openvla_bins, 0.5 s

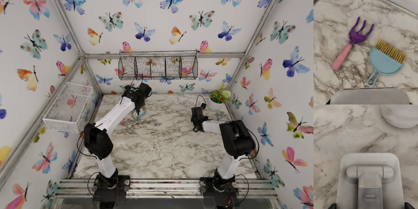R 324 91 987, 36 -15 92, 90 30 -31, 63. L -151 -1 844, -34 6 94, 85 -41 33, 63. Camera 881, -2 -65 -76

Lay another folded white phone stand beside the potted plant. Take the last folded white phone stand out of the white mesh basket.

164 126 131 128 139 139 59 164 148 167 122 147 147 61
